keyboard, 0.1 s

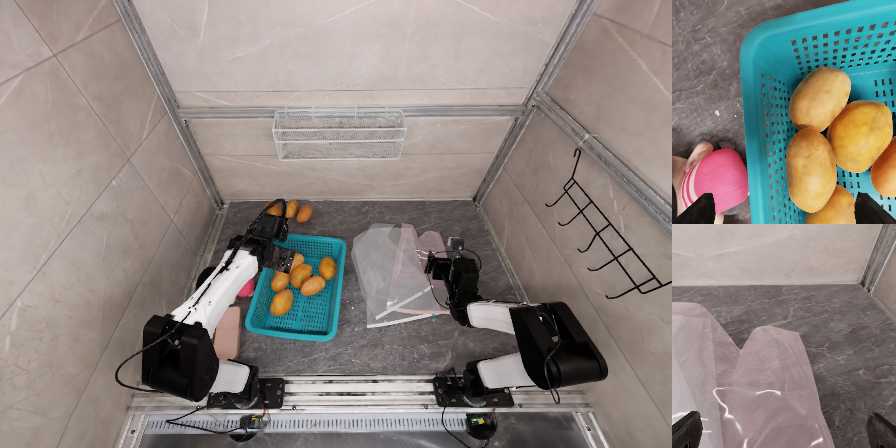R 357 757 504, 13 32 94, 99 -5 -12, 92. L -195 706 464, -9 87 49, 96 21 -20, 79. Camera 879, 0 76 65, 100 1 0

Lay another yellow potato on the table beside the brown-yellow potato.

L> d2 s8 e1
